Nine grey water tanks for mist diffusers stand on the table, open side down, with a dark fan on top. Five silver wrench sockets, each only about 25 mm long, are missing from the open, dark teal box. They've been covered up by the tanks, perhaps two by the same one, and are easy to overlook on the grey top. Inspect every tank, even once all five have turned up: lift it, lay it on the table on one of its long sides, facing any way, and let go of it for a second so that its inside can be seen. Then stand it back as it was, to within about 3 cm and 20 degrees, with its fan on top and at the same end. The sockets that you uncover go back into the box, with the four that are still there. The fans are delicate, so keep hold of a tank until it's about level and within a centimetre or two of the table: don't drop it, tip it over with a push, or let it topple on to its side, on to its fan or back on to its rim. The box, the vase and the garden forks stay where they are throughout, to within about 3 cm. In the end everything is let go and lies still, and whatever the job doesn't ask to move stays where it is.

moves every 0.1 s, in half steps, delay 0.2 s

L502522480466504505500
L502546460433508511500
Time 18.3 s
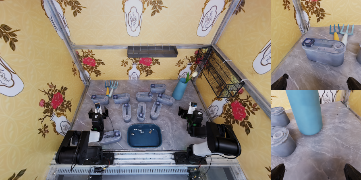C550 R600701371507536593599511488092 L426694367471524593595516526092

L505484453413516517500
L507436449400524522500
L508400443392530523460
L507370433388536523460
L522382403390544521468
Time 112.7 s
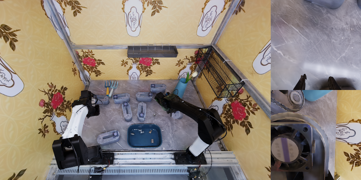C550 R582688363568562540567425502023 L425687351496595530598499519035

R594518499520502420490
R570542499515502430490
R552558501510502441490
R533546505512502457490
R521532508513502469490
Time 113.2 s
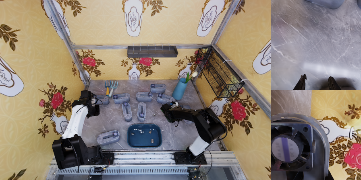C550 R603704356588525539523403509023 L425687351496595530598499519035

R509516513516502480490
R505512510515502488490
R504516502508502495490
R504518498
R504516498
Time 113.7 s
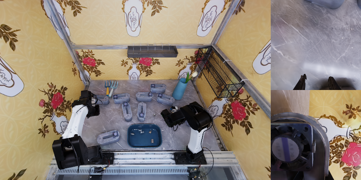C550 R605709357591511540510401505023 L425687351496595530598499519035

R504516498499502506490
R502514496497502506517
R502514496497500506517
R502514496497500506515
R502506498
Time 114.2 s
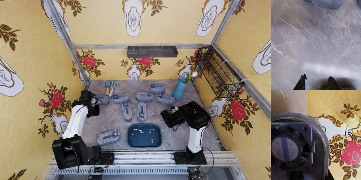C550 R605710357591511539510401505038 L425687351496595530598499519035

R502506498501502506500
R500506498501502508500
R484504498501494508500
R465500495499486506500
R453496495498480504500
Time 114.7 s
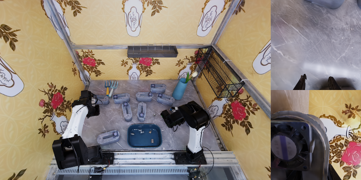C550 R606710357591510539509401505038 L425687351496595530598499519035

R443494498500476504500
R454488501502480502500
R464486502504484502500
R478486504506490499500
R484482506506494497500
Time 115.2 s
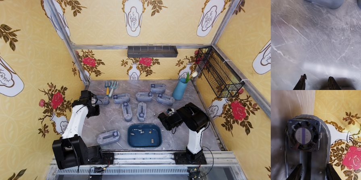C550 R598712356586515549512401509039 L425687351496595530598499519035

R489482507506496497500
R489482507506496497500
R489482507506496497500
R489482507506496497500
R491484507506498497500
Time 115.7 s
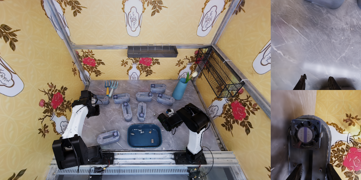C550 R597712356585516551513401509039 L425687351496595530598499519035

R494484505506498495500
R496488504504500496500
R500490502504500496500
R500490502504500496500
R502492500
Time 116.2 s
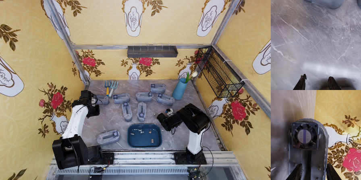C550 R596711356584515552513401509039 L425687351496595530598499519035

R502494500
hold
hold
hold
hold
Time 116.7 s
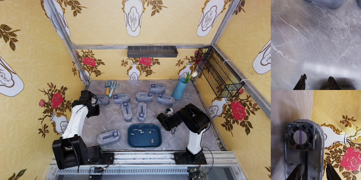C550 R596710357584513552511401507039 L425687351496595530598499519035

hold
R499482494494498499500
R497464488487496495500
R479452488481490508500
R461454488476484519500
